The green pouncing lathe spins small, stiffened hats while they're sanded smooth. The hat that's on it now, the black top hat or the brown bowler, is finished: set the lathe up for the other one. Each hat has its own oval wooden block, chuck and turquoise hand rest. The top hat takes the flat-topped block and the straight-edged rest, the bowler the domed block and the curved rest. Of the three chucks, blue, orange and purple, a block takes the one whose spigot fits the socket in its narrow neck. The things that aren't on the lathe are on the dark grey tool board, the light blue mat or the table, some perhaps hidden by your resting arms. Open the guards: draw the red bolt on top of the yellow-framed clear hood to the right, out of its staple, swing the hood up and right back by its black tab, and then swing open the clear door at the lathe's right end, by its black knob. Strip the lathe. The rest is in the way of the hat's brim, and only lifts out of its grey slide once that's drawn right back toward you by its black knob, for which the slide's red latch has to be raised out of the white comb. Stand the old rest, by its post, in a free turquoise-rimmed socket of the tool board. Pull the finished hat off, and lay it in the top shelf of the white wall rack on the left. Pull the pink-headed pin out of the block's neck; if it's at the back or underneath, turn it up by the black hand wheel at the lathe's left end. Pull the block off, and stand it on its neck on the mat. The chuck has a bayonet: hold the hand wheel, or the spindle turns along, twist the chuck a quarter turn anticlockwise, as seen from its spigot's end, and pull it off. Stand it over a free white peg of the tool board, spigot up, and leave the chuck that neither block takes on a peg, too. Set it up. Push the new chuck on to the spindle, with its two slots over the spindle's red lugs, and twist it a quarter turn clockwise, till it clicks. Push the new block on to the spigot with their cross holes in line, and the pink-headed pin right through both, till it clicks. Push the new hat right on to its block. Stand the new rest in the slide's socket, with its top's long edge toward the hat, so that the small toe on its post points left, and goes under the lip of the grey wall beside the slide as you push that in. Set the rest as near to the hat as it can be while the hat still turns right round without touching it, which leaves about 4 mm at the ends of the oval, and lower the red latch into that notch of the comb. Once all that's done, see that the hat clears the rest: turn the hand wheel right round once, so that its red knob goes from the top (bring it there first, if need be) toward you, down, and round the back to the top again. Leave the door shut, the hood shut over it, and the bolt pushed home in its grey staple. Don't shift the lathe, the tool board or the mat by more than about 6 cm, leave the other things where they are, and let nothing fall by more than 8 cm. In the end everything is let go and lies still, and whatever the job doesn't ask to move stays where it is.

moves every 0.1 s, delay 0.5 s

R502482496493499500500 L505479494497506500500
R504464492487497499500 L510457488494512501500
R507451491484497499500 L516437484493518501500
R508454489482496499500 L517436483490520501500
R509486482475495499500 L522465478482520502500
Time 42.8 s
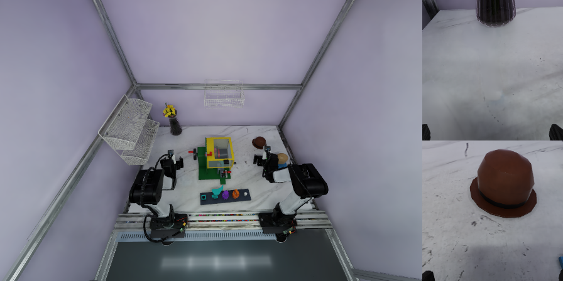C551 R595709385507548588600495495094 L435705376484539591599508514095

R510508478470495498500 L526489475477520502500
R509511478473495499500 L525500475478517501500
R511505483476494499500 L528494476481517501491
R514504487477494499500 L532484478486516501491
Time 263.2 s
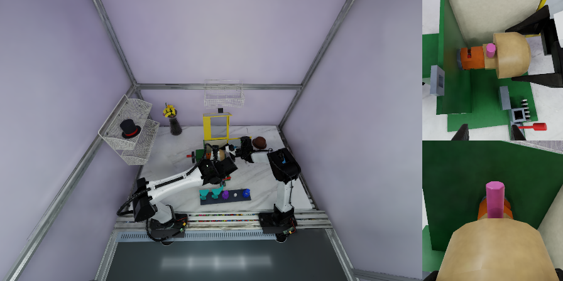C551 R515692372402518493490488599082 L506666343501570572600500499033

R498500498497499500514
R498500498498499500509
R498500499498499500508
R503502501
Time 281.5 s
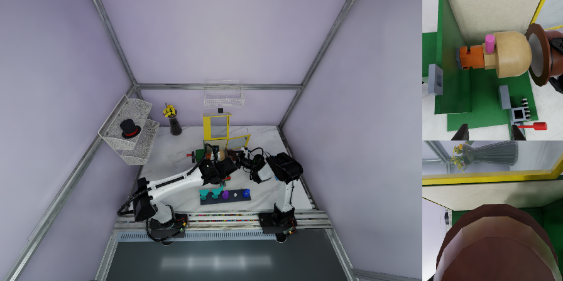C551 R532692374412501547499600496076 L507666343500570571600500499033

hold
hold
R493498498500499501490
R486496497
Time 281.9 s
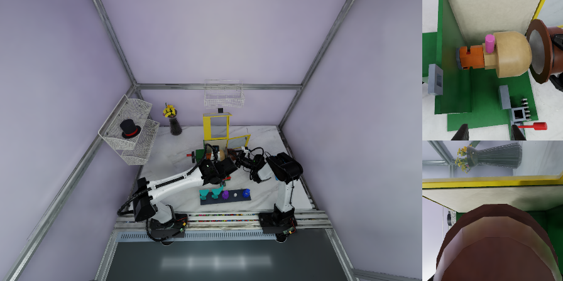C551 R532692374412499547498600498076 L507666343500570571600500499033

R480496496
R478497497499500501490
R481499500
R483501502498503501490
R483502500497502500490
R481501499
R480500499
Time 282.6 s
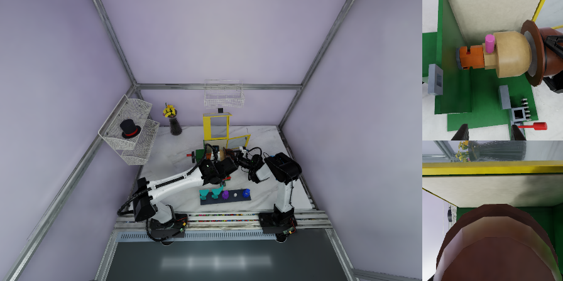C551 R526690372410498544497600500076 L507666343500570571600500499033

R480499499
R483499499
R485499500
R487499500
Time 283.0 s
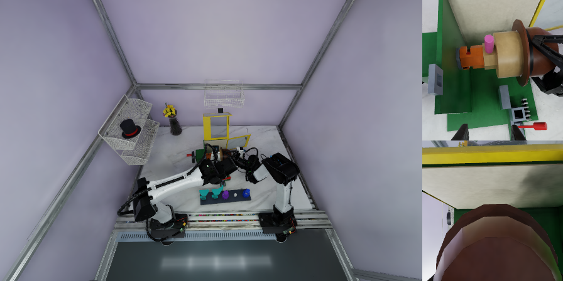C551 R521690373412499548498600498076 L507666343500570571600500499033

R491499501
R491499500
R490499500
R488499499
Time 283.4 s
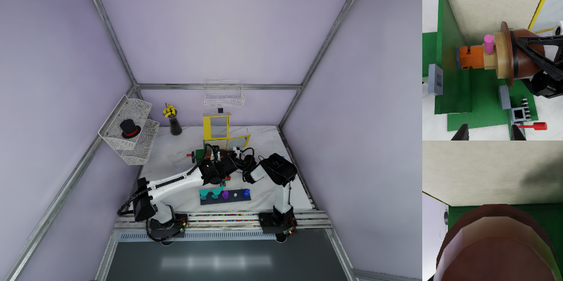C551 R516690372412500547498600497076 L507666343500570571600500499033

R489499499
R492499499
R492499499
R492499498
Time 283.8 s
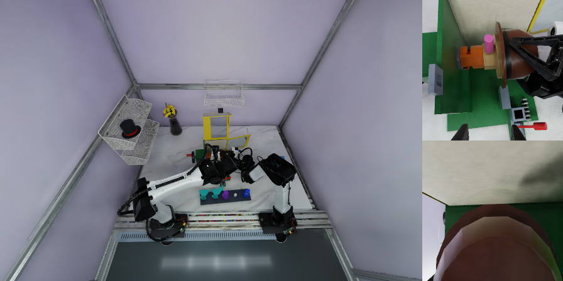C551 R514690372412500547498600497076 L507666343500570571600500499033

R492499498
R492499498
R492499498
R492499498
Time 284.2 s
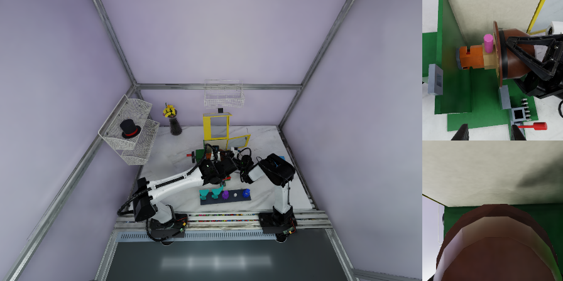C551 R513690372412500548498600497076 L507666343500570571600500499033

R492499498
R496499499 L489500499497498493500
R501499501 L478500497494496486500
R500499500 L469499495493495479500
L467493495493495474500
R500499501501499501519 L472493495493496472500
R500500501501498501519 L476496495492497473500
R500499501501498501518 L478498494491497473500
R502504499 L479498493491498473500
R502507498 L480497493492499472500
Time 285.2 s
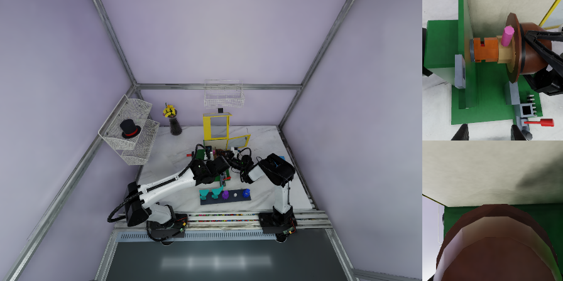C551 R513690372412500548498600497076 L496668342506574567599488505033

R502506499 L481496492492500472500
R517505495 L485496493494502474500
R531503491 L490495494495504476500
R541500487 L494496494496505478500
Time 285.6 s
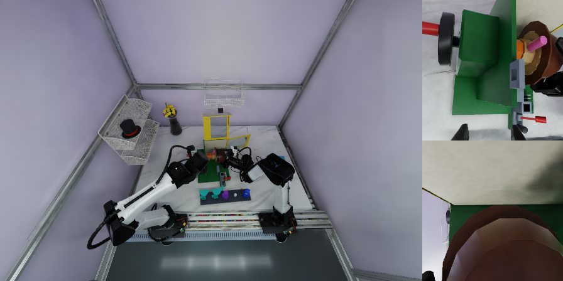C551 R512689372411497546496600499094 L484667341518576563592465516033

R541487484 L494496496496505478500
R538480481505498501500 L493496496496505477500
R531481483505497500500 L496496496497505480500
R519483480508492495500 L497497497497506478500
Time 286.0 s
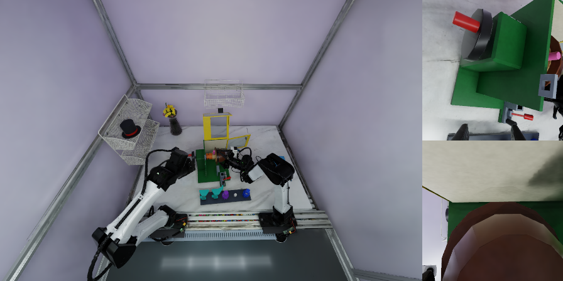C551 R516692371411500546498600496094 L473668340531575559579445528033

R508484477511487491500 L496498499497505476500
R503487473513483486500 L493501504496503474500
R503494472513482483500 L496502506496503474500
R503500471512482482500 L501502510497504473500
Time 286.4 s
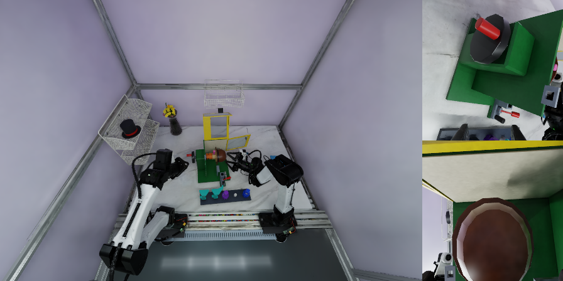C551 R530690367412500548498600495094 L465669341541571557565433536033

R503503472511482481500 L501502513498503473500
R503503472511482481500 L502501519500502474505
R504502472511482481500 L502501524501500474505
R505503470510481481500 L503501528501499474500
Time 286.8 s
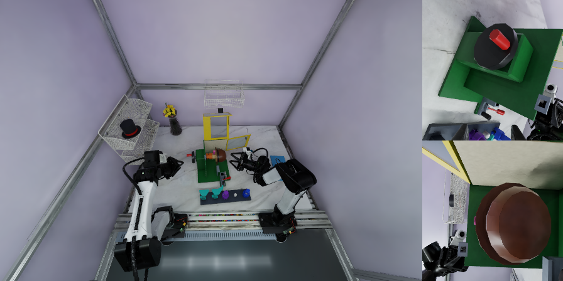C551 R533683362407502537506599510094 L460671343553565555547424544033

R505505469510481480500 L501501531500497473500
R505506467509480480500 L499501533500496473500
R506506464509480480500 L498501533499496473500
R505507461509480480500 L499495524502497479500
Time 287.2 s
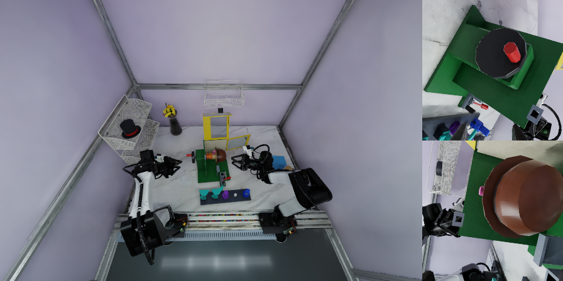C551 R534680355403513522519595527094 L458677348566555551527419552037

R504506459509480480500 L500488514504499486500
R502506460510480480500 L501484506506501492500
R502505462511481480500 L501485503506502494500
R501506464511482481500 L502488501504502495500
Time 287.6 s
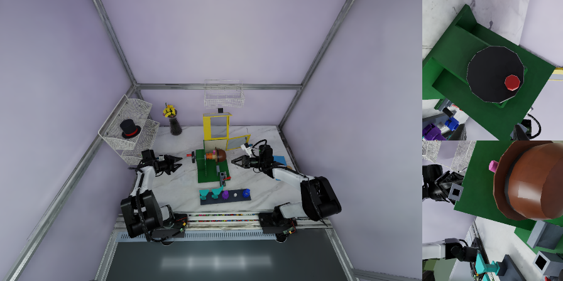C551 R534678351404528509529585544094 L457683357575542551504420560037

R501507466511482481500 L502489501504502496500
R500506468511482481494 L501492500503502497500
R499506471512483481494 L501494500502501498500
R497508473511484481493 L500496500
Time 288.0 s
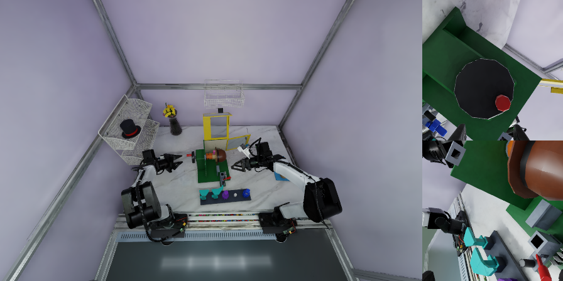C551 R533678343410543497533573559094 L457683360577536553496420559037

R497511474510485480500 L500498500
R495512476510485480494
R494513478510485480500
R493514479511485480494
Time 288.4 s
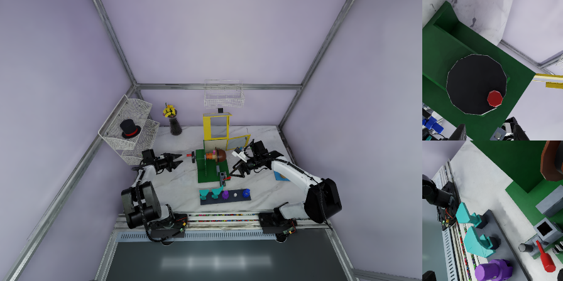C551 R530679336419558489532559575089 L457681361579532553494418557037

R493514480511485480500
R493514481512485480494
R493513482513485480495
R494513483513486479493
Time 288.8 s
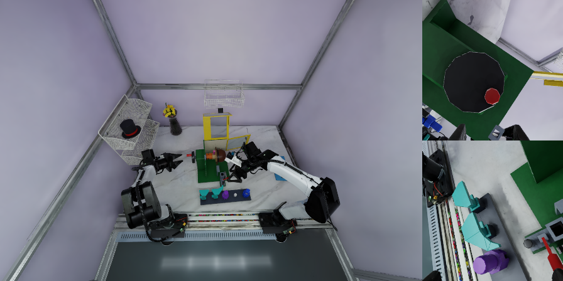C551 R525681330432571484526544586082 L458680361579531553494418557037

R495513483513486479500
R497512485512487480494
R501511487511488481500
R504509490510490483500
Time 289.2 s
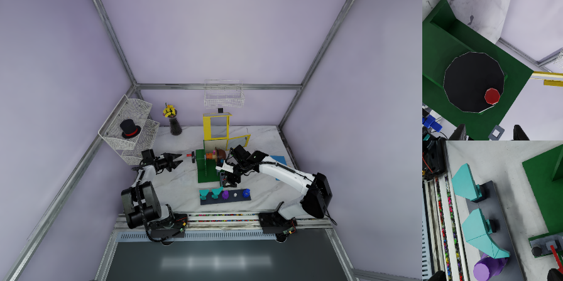C551 R518684324446583484516528594074 L458680361579531553494418557037

R508505493507493487500
R509504493505494488500
R509503493504494489500
R507503491504493489500
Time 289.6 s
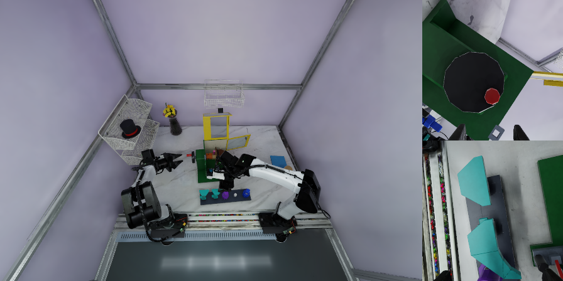C551 R512688320461591489505514599066 L458680361579531553494418557037

R507504490504493489500
R507504491504493489500
R507503492504494489500
R509502493503496490500
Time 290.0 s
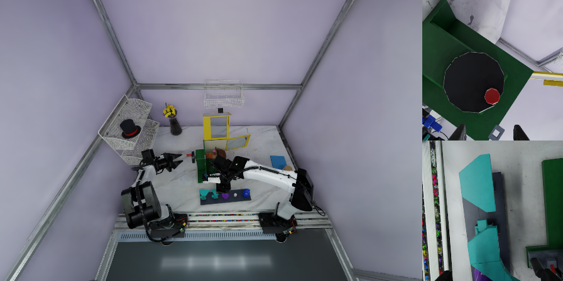C551 R510689319469595494500507600066 L458680361579531553494418557037

R512500494502497492500
R514500495500498493500
R513499496500498494500
R513499496500498494500
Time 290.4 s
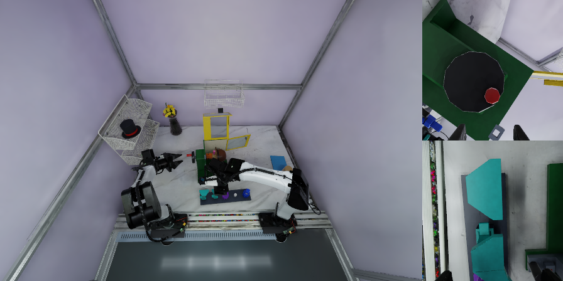C551 R508691317474596496494502600066 L458680360579531553494418557037

R513499496500498494500
R511499496499499495500
R508499496499499496500
R505499497
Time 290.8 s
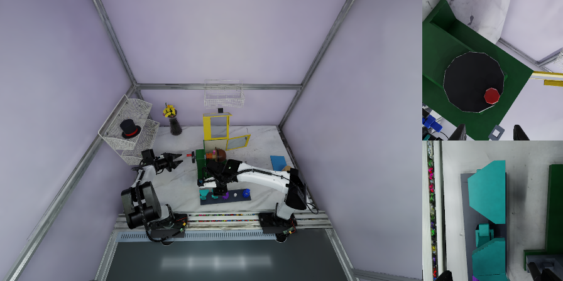C551 R507691317476597498493501600066 L457680361579531553494418557037

R502499498
hold
hold
hold
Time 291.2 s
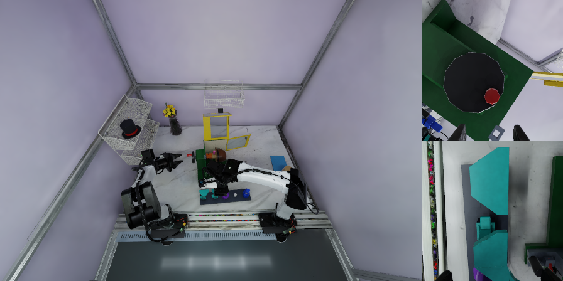C551 R510691316480598497492501600066 L457680361579531553494418557037

hold
R497515500500500502500
R495530499499500503500
R496536498499501503500
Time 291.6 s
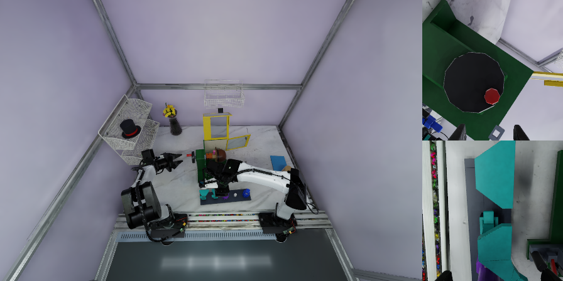C551 R511691316481598497492502600066 L457680361579531553494418557037

R494531499499501504500
R490523500499501504500
R490515500499500504500
R493511499
R497508497
R499507496
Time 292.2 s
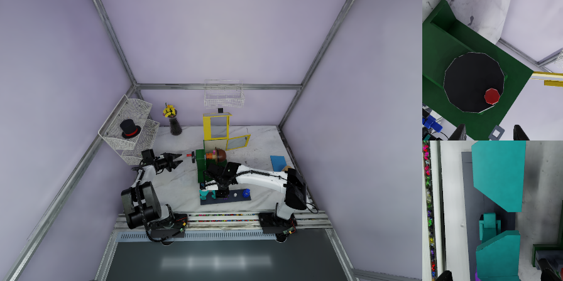C551 R512699315482598497492502600066 L457680361579531553494418557037

R500507496
R501508496
R501507497
R500504498
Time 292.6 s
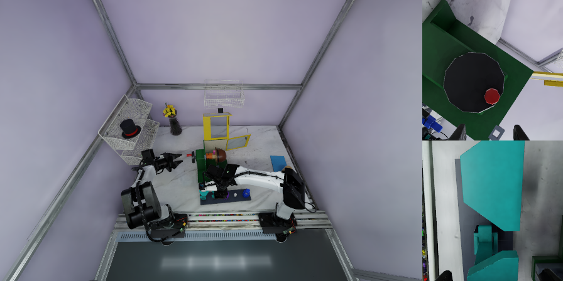C551 R509701316479598498492501600066 L457680361579531553494418557037

R499502499499501500460
R500500500500501500460
R500500500500501500476
R501500500500501500489
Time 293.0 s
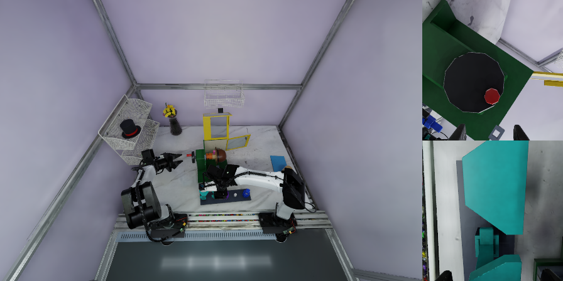C551 R509702315479598496491502600066 L457680361579531553494418557037

R501500500500501500489
R501500500500501500489
hold
hold
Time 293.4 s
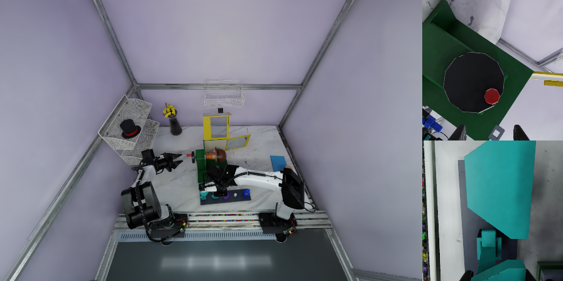C551 R509702315478598496491502600033 L457680361579531553494418557037

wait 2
R501488500
R501476500
R501462503
R500448506
R501446509
R503452511
R511467516
R519479520
R526487526501497498490
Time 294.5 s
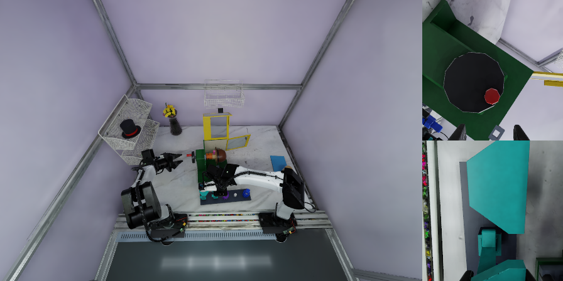C551 R509697315479598495492503600033 L457680361579531553494418557037

R528486532502496499490
R527484533503495500490
R527482534503494501490
R525480533503493502490
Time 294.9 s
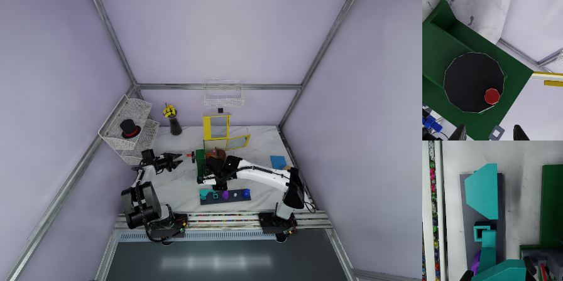C551 R509687320478597496495503600033 L457680361579531553494418557037

R522479531503493502490
R516482522503493502490
R510485512502493501490
R507489506501493501490
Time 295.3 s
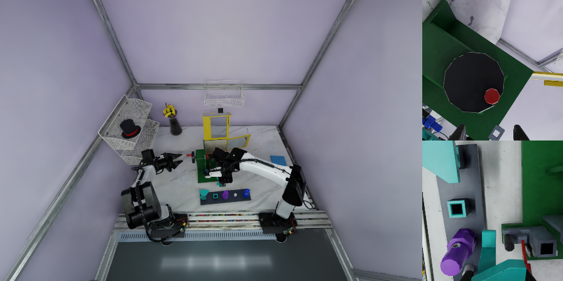C551 R518687331481598497497503600033 L457680361579531553494418557037

R500491509501494501490
R495494513501495501490
R493496516501497501490
R494498514500497501490
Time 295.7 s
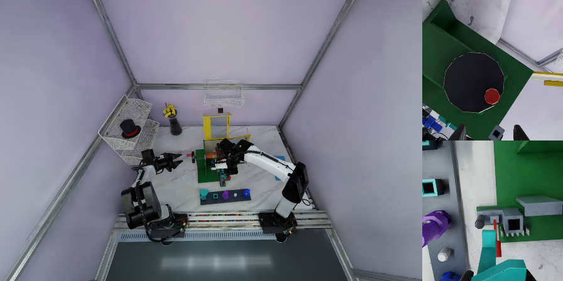C551 R524685340480598499496501600033 L457680361579531553494418557037

R495497512500497501490
R495495511501497501490
R495495511501497501490
R495495510501497501490
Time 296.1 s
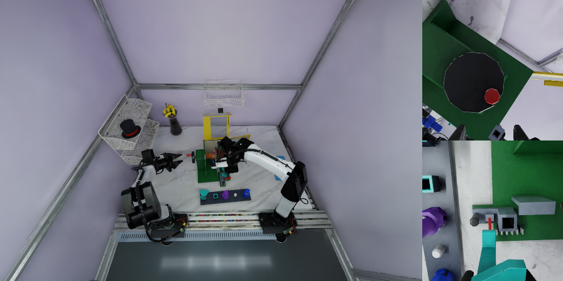C551 R523684342480598498493500600033 L457680361579531553494418557037

R496496510
R498495508
R500494506
R500493505
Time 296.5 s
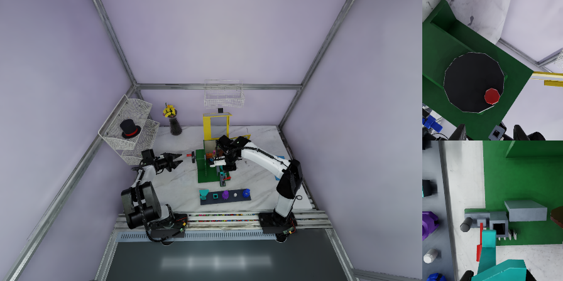C551 R521685345480598498493501600033 L457680361579531553494418557037

R500493505
R500493505
R500493504
R501495503
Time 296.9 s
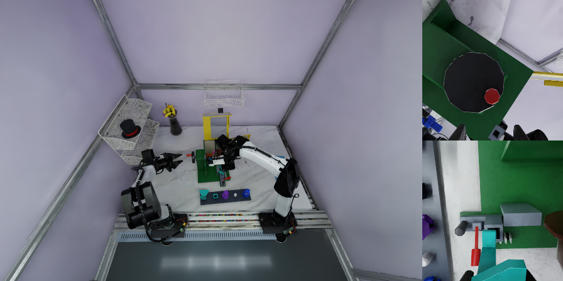C551 R520686346480598498493501600033 L457680361579531553494418557037

R501498500
hold
hold
hold
hold
